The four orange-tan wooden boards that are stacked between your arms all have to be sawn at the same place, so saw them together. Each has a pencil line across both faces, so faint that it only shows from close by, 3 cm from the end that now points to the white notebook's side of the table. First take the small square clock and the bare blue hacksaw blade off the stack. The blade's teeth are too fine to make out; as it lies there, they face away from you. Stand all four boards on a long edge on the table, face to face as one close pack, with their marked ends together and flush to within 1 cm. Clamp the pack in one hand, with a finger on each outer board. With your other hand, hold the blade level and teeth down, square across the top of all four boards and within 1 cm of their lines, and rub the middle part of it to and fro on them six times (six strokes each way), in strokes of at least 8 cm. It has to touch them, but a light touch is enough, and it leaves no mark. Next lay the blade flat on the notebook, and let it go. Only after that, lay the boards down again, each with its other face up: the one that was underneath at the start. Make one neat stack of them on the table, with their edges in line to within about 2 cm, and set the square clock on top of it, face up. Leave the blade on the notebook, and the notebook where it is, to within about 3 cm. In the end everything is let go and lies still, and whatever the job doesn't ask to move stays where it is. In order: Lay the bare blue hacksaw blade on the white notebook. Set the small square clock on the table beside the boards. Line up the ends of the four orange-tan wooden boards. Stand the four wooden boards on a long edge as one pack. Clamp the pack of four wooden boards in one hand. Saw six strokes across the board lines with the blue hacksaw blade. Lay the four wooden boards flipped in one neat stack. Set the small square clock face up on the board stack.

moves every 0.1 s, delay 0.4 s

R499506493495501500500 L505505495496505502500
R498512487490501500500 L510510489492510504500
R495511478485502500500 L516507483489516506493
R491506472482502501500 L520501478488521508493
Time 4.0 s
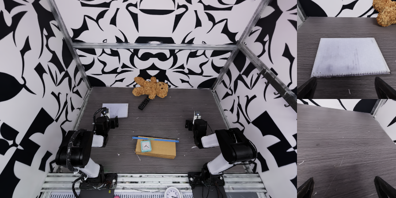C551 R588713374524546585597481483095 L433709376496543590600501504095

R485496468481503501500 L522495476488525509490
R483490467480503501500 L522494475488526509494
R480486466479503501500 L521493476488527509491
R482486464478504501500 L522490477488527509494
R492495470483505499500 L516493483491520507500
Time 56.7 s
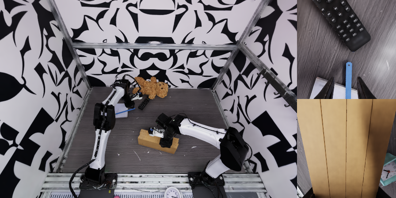C551 R526706329486599504525500597065 L471715405528595514538502407038

R500501502 L502510497
R499502502 L502506498
R499502501 L502506498
R499502501 L502506497
R499502501 L502506497499500500469
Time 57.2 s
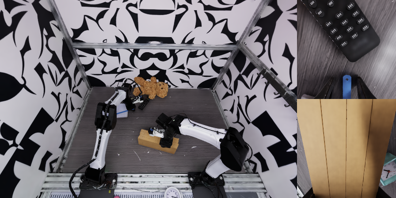C551 R527706329486599504525500597065 L472723404528595513537502407038

R499502501 L502506497499500500469
R499502501 L501506495498500500484
R499502501 L501506495
R499502501 L501506495
R499502501 L501506495
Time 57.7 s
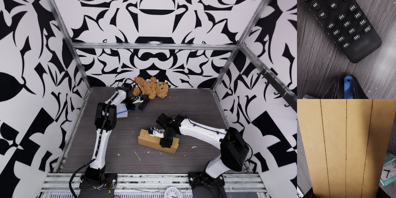C551 R527706329486599504525500597065 L472723405528595514537502407024

R499502501 L501506494498501501489
R499502501 L501506493497501501490
R499502501 L500500490496501501490
R499502501 L500495488495501501490
R499502501 L500483487493499501490
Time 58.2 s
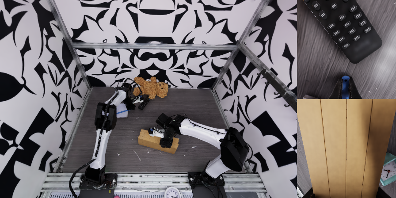C551 R527706329486599504525500597065 L472723405529595514538503407012

R499502501 L501471486493498500490
R499502501 L505462488492493497490
R499502501 L509459492493488494490
R499502501 L513461489490483491490
R499502501 L518464486487480488490
R499502501 L520465484486479486490
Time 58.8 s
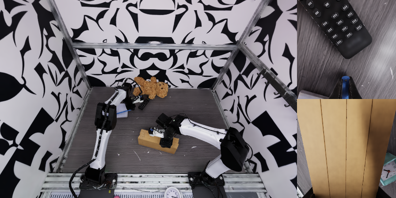C551 R527706329486599504525500597065 L472720402528596510539499408012

R499502501 L522465485486478485490
R499502501 L521465484486477485490
R499502501 L522460486487477485490
R499502501 L522455487488477485490
R499502501 L523450487489478484490
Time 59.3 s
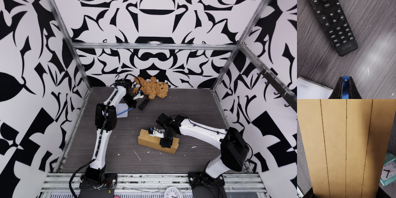C551 R527706329486599504525500597065 L476711400534594505557484419012

R499502501 L524448487490479482490
R499502501 L524450486491481480490
R499502501 L525453488493484477490
R499502501 L526456491495486474490
R499502501 L526456494496487471490
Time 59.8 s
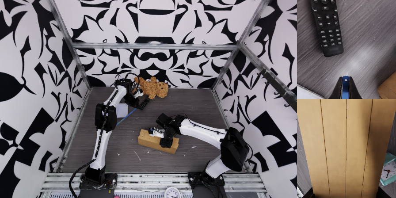C551 R527706329486599504525500597065 L482706395545589500573463442012

R499502501 L525456495497488470490
R499502501 L524454497497488470490
R499502501 L523452498498488470490
R499502500 L522451499498488469490
R499502501 L521450499499488469490
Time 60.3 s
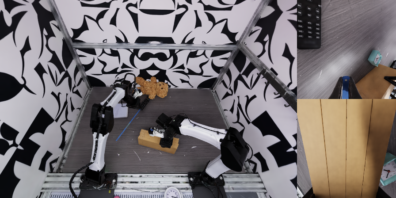C551 R527706329486599504525500597065 L489700388563578498573440466012

R499502501 L520450499500490469490
R499502501 L520450499502492470490
R499502501 L519453500504496471490
R499502501 L519457501506500472490
R499502501 L518460502508502473490
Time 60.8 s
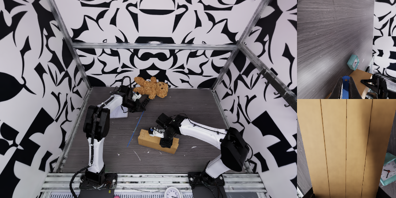C551 R527706329486599504525500597065 L495697383582557503557419488012

R499502501 L516462501509503474490
R499502501 L515464499510504474490
R499502501 L514466498510505475490
R499502501 L513476497508505478490
R499502501 L510483496506505481490
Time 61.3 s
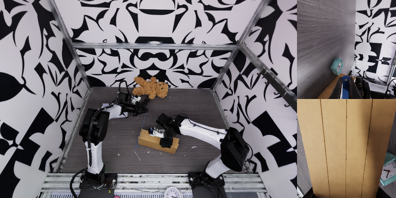C551 R527706329486599504525500597065 L501695380594534509534406499012

R499502501 L508483496506504485490
R499502501 L505482497507503490490
R499502501 L503482498507503493490
R499502501 L502487498507502496490
R499502501 L502494499505502497490
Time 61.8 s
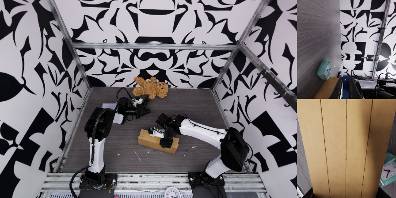C551 R527706329486599504525500597065 L505694379599511508511401502012

R499502501 L502499499504502498490
R499502501 L502500499503501499490
R499502501 L502497500504501499490
R499502501 L501494500505501499490
R499502501 L501493501505501499490
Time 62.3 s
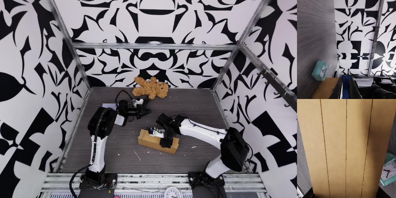C551 R527706329486599504525500597065 L506693378600505507505400502012

R499502501 L501493502505501499490
R499502501 L501493502505501499490
R499502501 L501493502505501499490
R499502501 L501493502505501499490
R499502501 L501493502505501499490
R499502501 L501494502505500499490
R499502500 L501495502504500499490
R499502501 L500498501
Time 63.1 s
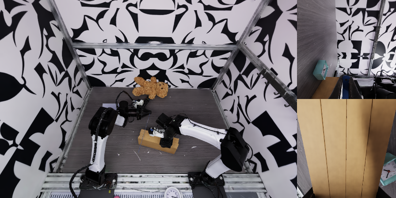C551 R527706329486599504525500597065 L506695377600505506505400503012

R499502501
R499502501
R499502501
R499502501 L501502501
R499502501 L502504501
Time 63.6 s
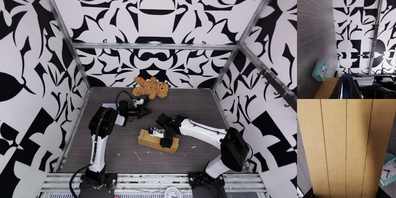C551 R527706329486599504525500597065 L506693378600504506504400498012

R499502501 L502505501
R499502501 L501505500
R499502501 L500504500
R499502501 L500504501
R499502501 L500504501
R499502501 L500504501
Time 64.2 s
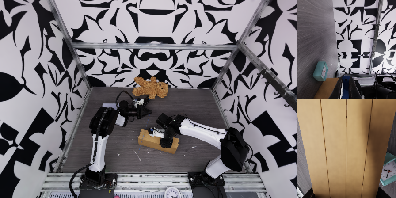C551 R527706329486599504525500597065 L507694378600504505504400498012

R499502501 L500503501
R499502501 L500503501
R499502501 L500503501
R499502501 L500504501
R499502501 L500504501
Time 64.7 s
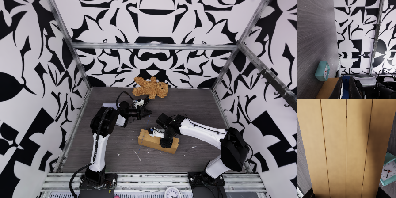C551 R527706329486599504525500597065 L507696378600504505504400498012

R499502501 L500500500
R499502501 L500500500500500500490
R499502501
R499502501
R499502501 L502503510
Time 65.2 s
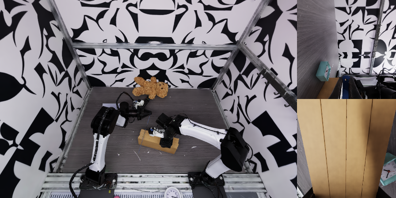C551 R527706329486599504525500597065 L507697378600504505504400499012

R499502501 L505508519501500500490
R499502501 L506508525
R499502501 L506509525
R499502501 L500507502
R499502501 L495505480502500501490
R499502501 L492505467
R499502501 L490498458506501500490
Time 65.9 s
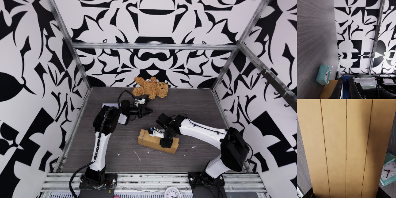C551 R527706329486599504525500597065 L509697382600503503503400499012

R499502501 L489494454509502500490
R499502501 L489495452509502500490
R499502501 L489497450508503500490
R499502501 L489499449507503500490
R499502501 L491501455505503500490
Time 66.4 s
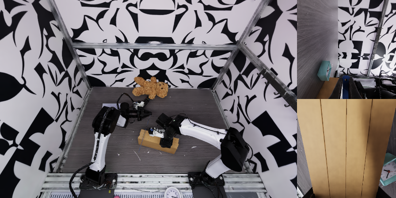C551 R527706329485599504524500597065 L507700377600504505504400506011

R499502501 L494503466504503500490
R499502501 L496504477504502500490
R499502501 L500504498504501501490
R499502502 L504505515504500501490
R499502502 L507506530504498501490
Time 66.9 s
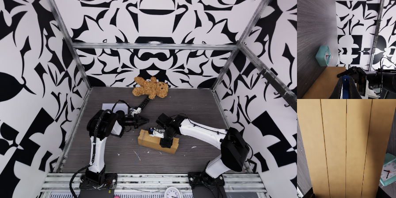C551 R527706329485599504524500597065 L502698362600503506503400501011

R499502502 L505509528501497501490
R499502501 L504512532499496502490
R499502501 L505513537499496502490
R499502501 L507511545500496502490
R499502501 L508510548500496502490
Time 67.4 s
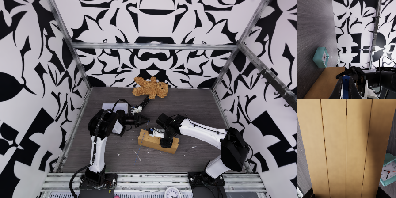C551 R527706329485599504524500597065 L504697364600501504502400497011

R499502502 L508509547500496502490
R499502502 L506508541500496502490
R499502501 L500508512501497502490
R499502501 L494508484500499502490
R499502501 L490508466501501502490
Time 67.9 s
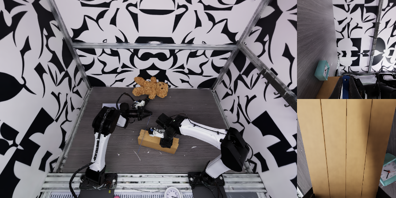C551 R527706329485599504524500597065 L508697378600502503502400499012

R499502502 L487500457505501501490
R499502501 L487494453509502500490
R499502502 L487494452509502500490
R499502502 L487497451508503500490
R499502502 L488499450507503500490
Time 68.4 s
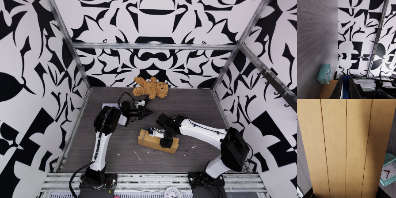C551 R527706329485599504524500597065 L509700381600504505504400507012

R499502501 L489501455505503500490
R499502501 L492503467504502500490
R499502501 L495504478504501501490
R499502502 L500504499504500501490
R500502502 L503505516504499501490
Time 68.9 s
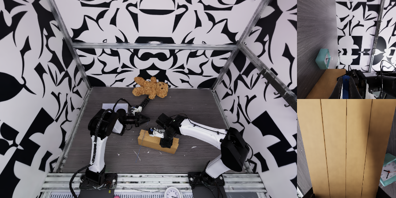C551 R527706329485599504524500597065 L503698364600503506503400502011

R500502502 L506505531504498501490
R499502501 L504508529502497501490
R499502501 L504512532499497502490
R499502501 L505513536498496502490
R499502501 L507512545500496502490
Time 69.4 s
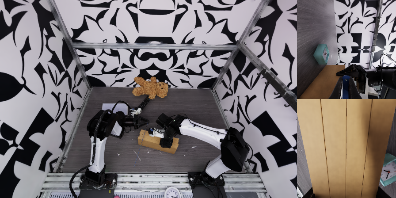C551 R527706329485599504524500597065 L503697360600502505502400499011

R499502501 L508510547500496502490
R499502501 L507509548500496502490
R500502502 L506508541501496502490
R500502501 L500508512501498502490
R499502501 L494508483500500502490
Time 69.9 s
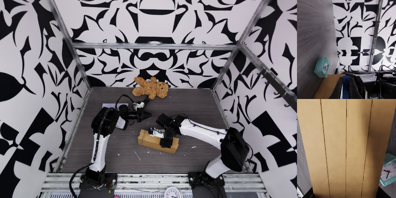C551 R527706329485599504524500597065 L507697375600502503502400499012

R499502501 L490508466501501502490
R499502501 L487500457504501501490
R499502501 L486494454509502500490
R499502501 L486494452509502500490
R499502501 L487497451508502500490
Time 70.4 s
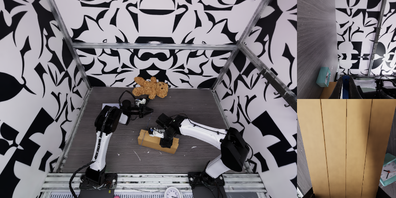C551 R527706329485599504524500597065 L510700382600504504503400505012

R499502501 L486499450507502500490
R500502501 L489501457505502500490
R500502502 L492503468504502500490
R500502501 L494504479504501501490
R499502501 L499504499504500501490
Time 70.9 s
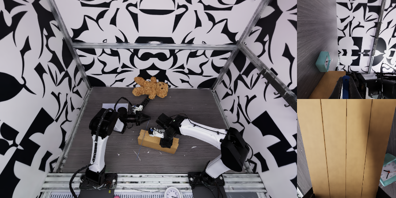C551 R527706329485599504524500597065 L504699366600504506504400502011

R499502501 L503505516504499501490
R499502501 L506505532504498501490
R499502501 L504508529501497502490
R499502501 L504512532499496502490
R499502501 L504513536498496502490
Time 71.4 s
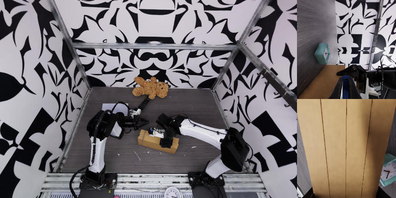C551 R526706329485599504524500597065 L502698360600503506503400500011

R499502501 L507513545499496502490
R500502501 L508510548500496502490
R500502501 L508508547501496502490
R499502501 L506508541501496502490
R499502501 L499508512500498502490
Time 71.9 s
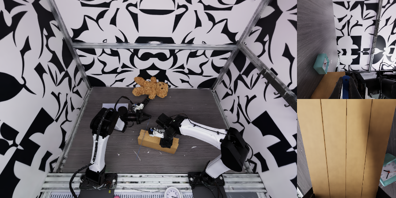C551 R526706329485599504524499597065 L506697369600502504502400498012

R499502501 L493509484500500502490
R500502501 L490508466500501502490
R499502501 L488500457504501501490
R499502501 L486494453509502500490
R499502501 L486494453509502500490
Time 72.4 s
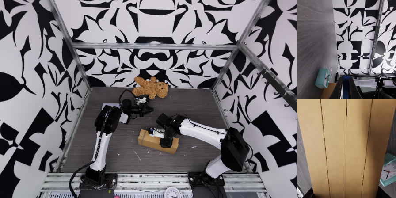C551 R526706329485599504524499597065 L511697384600502503502400499012

R500502501 L486497452508502500490
R499502501 L486499451507502500490
R499502501 L488501456505503500490
R499502501 L491503468504502500490
R499502501 L494504479504501501490
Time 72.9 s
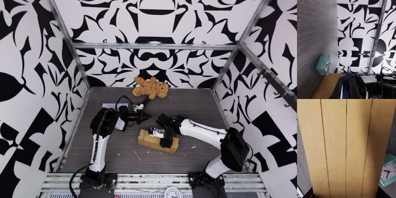C551 R526706329485599504524499597065 L506699370600504505504400504012

R499502501 L499504500504500501490
R500502501 L502505517504499501490
R500502501 L505505532504498501490
R499502501 L503509529501497501490
R499502501 L504512531499496502490
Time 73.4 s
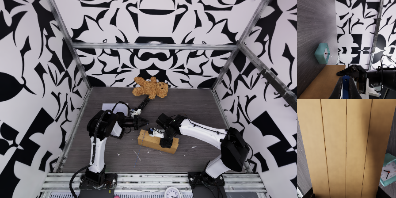C551 R526706329485599504524499597065 L502698360600503506503400501011

R499502501 L504513532498496502490
R499502501 L505511537500496502490
R500502501 L503511534501495502490
R500502501 L501511523501495502490
R499502501 L500509519501496502490
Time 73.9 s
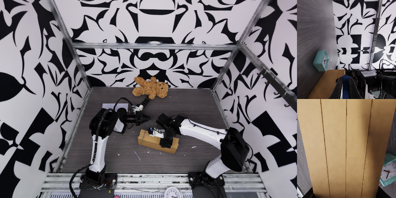C551 R526706329485599504524499597065 L505697366600502503502400498011

R500502501 L500507518502497502490
R499502501 L500505520502497501490
R499502501 L500505517502497501490
R500502501 L500506514501497501490
R499502501 L500505513501498502490
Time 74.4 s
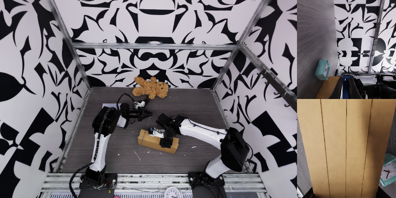C551 R526706329485599504524499597065 L508698377600503503503400500011

R499502501 L500504514502498501490
R500502501 L499503513
R500502501 L498505509
R499502501 L497507506
R499502501 L497506505
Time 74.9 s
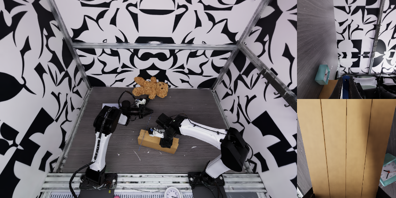C551 R526706329485599504524499597065 L510697381600503503503400499011

R500502501 L497505505
R499502501 L497505505
R499502501 L497505505
R499502501 L498504504
R500502501 L498503504
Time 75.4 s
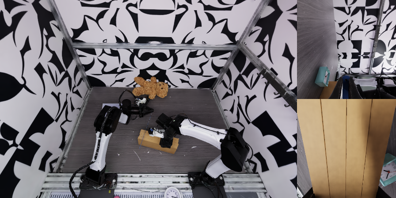C551 R526706329485599504524499597065 L510697383600503503503400499011

R500502501 L498501504502498501490
R499502501 L498501504503498500490
R499502501 L498500503503498500490
R499502501 L498499503503498500490
R499502501 L498499503503498500490
R500502501 L493500489503498500490
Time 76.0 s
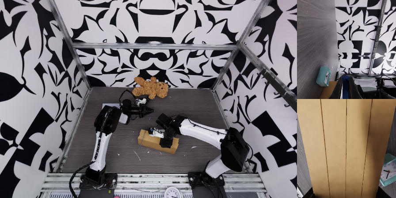C551 R526706329485599504524499597065 L510698383600504503504400501011

R499502501 L488501475503498500490
R499502501 L487501471503498500490
R500502501 L490499457504502500490
R500502501 L493499448504506500490
R500502501 L493501440502508500490
R499502501 L494500438502509500490
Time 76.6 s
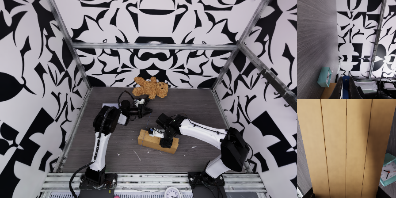C551 R526706329485599504524499597065 L507699383599504510504400502012

R500502501 L493502436501509500490
R500502501 L495502442501510500490
R499502501 L498503453501509500490
R500502501 L501504464500509501490
R500502501 L505505485500508501490
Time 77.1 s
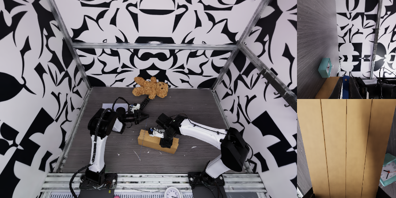C551 R526706329485599504524499597065 L502698370599504515504400500012

R500502501 L509506502500507501490
R500502501 L512507517500506501490
R500502501 L509510516498504502490
R500502501 L508513523495501502490
R500502501 L508513529495500502490
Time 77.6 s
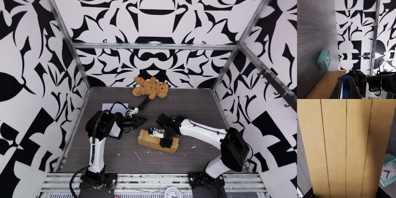C551 R526706329485599504524499597065 L500697363599502515503400497012

R499502500 L510512538496500502490
R499502500 L511509541497499502490
R499502500 L511507541
R500502501 L509506534
R500502501 L503506505498502501490
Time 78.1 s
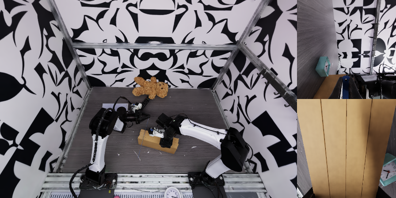C551 R526706329485599504524499597065 L505697373600502509502400496012

R500502500 L497506477498504501490
R499502500 L494505459499505501490
R499502500 L494499447502507501490
R500502500 L494495439505509500490
R500502501 L495497436504510500490
